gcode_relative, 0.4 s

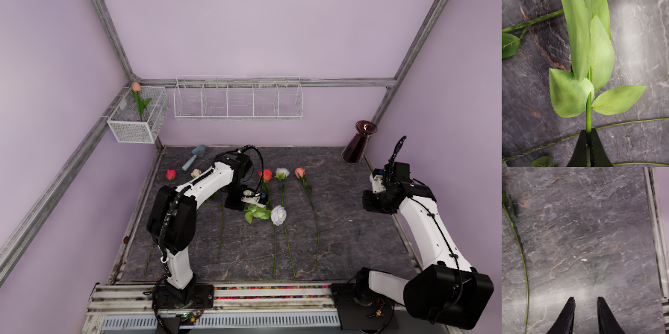R 260 -362 173, 40 -8 -91, -18 -98 1, 24. L 284 115 116, -5 -15 -99, -98 20 2, 3. Camera -154 86 866, 66 -2 -75, -1 -100 1

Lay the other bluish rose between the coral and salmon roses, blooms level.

T1 G91 G1 X0.0 Y0.0 Z0.0 A0.0 B0.0 C0.0 S24.4
T2 G91 G1 X17.9 Y2.2 Z-0.7 A-0.1 B0.0 C16.2 S0.4
